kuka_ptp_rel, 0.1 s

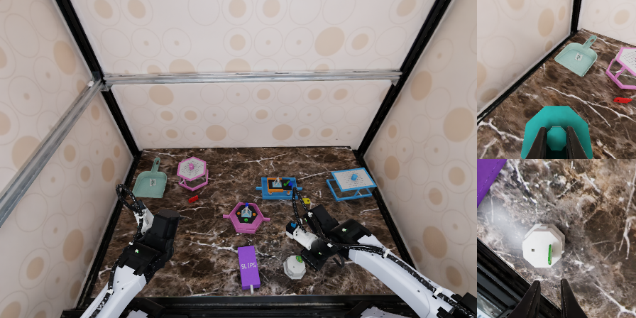R joints 32 69 52 -60 -4 -17, 189 -175 110, 14 18 -97, 75 -66 -2, 21. L joints -20 49 39 -37 -47 -38, 256 342 192, 68 53 -50, 61 -80 -1, 18. Camera -109 38 907, 67 2 -74, 2 -100 -1

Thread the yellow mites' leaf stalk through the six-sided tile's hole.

R: PTP_REL {A1 -0.07, A2 -0.48, A3 -0.46, A4 0.05, A5 -0.09, A6 0.24}
R: GRIP(20.8)
L: GRIP(0.0)
